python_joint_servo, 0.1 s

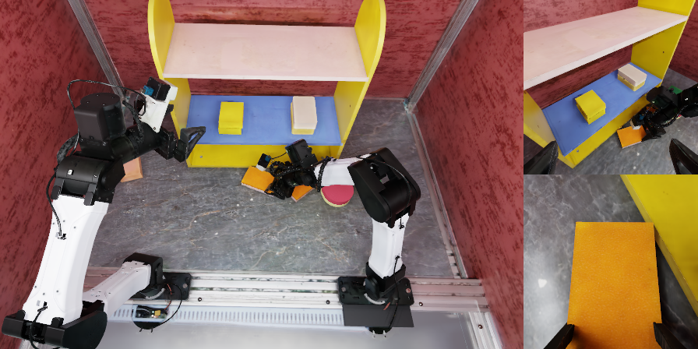R joints 32 112 57 -1 -23 -29, 333 -18 17, 23 59 -77, 93 -36 0, 57. L joints -8 53 75 -43 27 11, 259 184 407, 75 -58 -33, -62 -79 -2, 91. Camera -191 22 923, 53 -1 -85, 2 -100 2
right.servo_j([0.565, 1.961, 0.995, -0.011, -0.406, -0.505])
right.gripper.move(0.057)
left.servo_j([-0.148, 0.930, 1.315, -0.756, 0.475, 0.190])
left.gripper.move(0.091)

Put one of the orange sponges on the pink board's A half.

right.servo_j([0.566, 1.907, 1.026, -0.105, -0.415, -0.510])
right.gripper.move(0.050)
left.servo_j([-0.077, 0.950, 1.248, -0.762, 0.691, 0.372])
